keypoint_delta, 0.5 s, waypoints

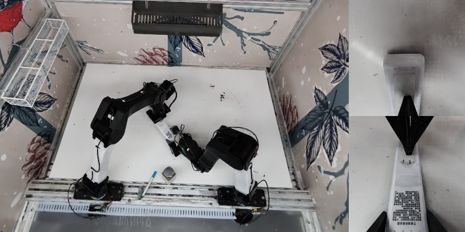R 4 933 399, -53 50 68, 79 0 61, 49. L -61 906 488, 1 100 0, 80 -1 61, 0. Camera 945, 1 87 49, 100 -2 0

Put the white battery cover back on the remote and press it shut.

R507514494530523504493520476 L496531497484502489484498488
